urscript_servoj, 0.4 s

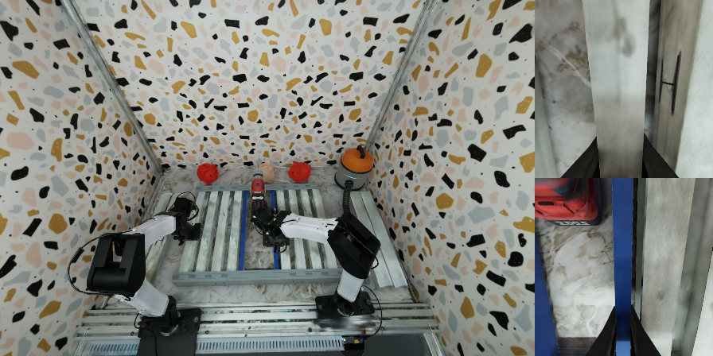R joints 47 99 61 -43 12 50, 250 -83 51, 27 -2 -96, -6 -100 0, 16. L joints -7 94 50 -32 -1 -3, 316 269 31, 26 -2 -97, -7 -100 0, 33. Camera -144 -22 891, 67 -5 -74, -9 -100 -1
servoj([0.8260, 1.7283, 1.0710, -0.7430, 0.2066, 0.8769]) # right
rq_move(211) # right
servoj([-0.1253, 1.6344, 0.8764, -0.5537, -0.0226, -0.0511]) # left
rq_move(164) # left

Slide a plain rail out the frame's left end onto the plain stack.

servoj([0.8193, 1.7470, 1.0502, -0.8217, 0.2152, 0.8761]) # right
rq_move(255) # right
servoj([-0.1027, 1.6072, 0.8950, -0.5545, -0.1795, -0.0513]) # left
rq_move(255) # left
